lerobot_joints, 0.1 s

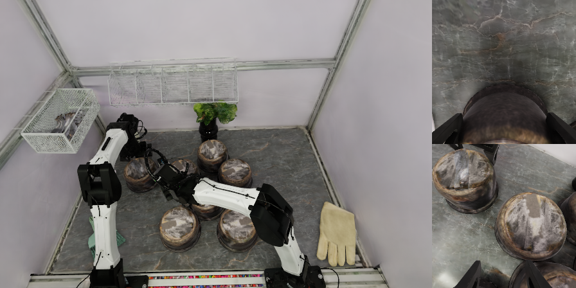R joints 59 115 95 -30 23 19, 324 118 148, 63 31 -71, 49 -87 6, 50. L joints -1 137 128 -70 -3 -9, 513 303 73, 18 3 -98, 15 -99 0, 93. Camera -135 -46 893, 66 -1 -76, -5 -100 -2
{"right_j1.pos": 59.4, "right_j2.pos": 115.0, "right_j3.pos": 95.1, "right_j4.pos": -30.4, "right_j5.pos": 22.9, "right_j6.pos": 19.4, "right_grip.pos": 54, "left_j1.pos": -1.5, "left_j2.pos": 136.6, "left_j3.pos": 128.0, "left_j4.pos": -69.8, "left_j5.pos": -3.1, "left_j6.pos": -9.4, "left_grip.pos": 100}

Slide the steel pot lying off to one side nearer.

{"right_j1.pos": 59.4, "right_j2.pos": 115.0, "right_j3.pos": 95.1, "right_j4.pos": -30.4, "right_j5.pos": 22.9, "right_j6.pos": 19.4, "right_grip.pos": 54, "left_j1.pos": -2.3, "left_j2.pos": 127.5, "left_j3.pos": 111.0, "left_j4.pos": -71.1, "left_j5.pos": -1.9, "left_j6.pos": -10.1, "left_grip.pos": 100}
